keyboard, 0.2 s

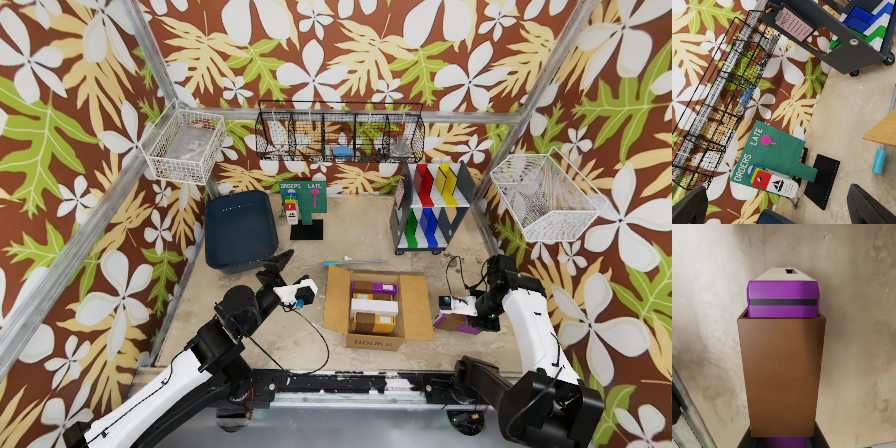R 391 778 286, -1 100 7, 19 -7 98, 22. L -93 601 353, 54 9 83, 40 85 -35, 82. Camera 880, 1 77 63, 100 -1 0

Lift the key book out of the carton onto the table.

R> x22
